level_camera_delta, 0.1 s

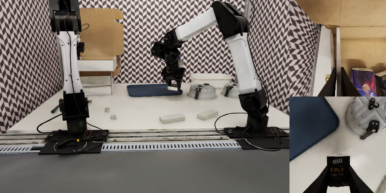R 145 256 983, 17 91 38, 90 2 -43, 38. L -355 143 1092, -6 79 61, 100 2 7, 8. Camera 340, 0 30 95, 100 0 0

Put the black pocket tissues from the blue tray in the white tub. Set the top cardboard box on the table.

R563481554500496498494 L569469462510500498492
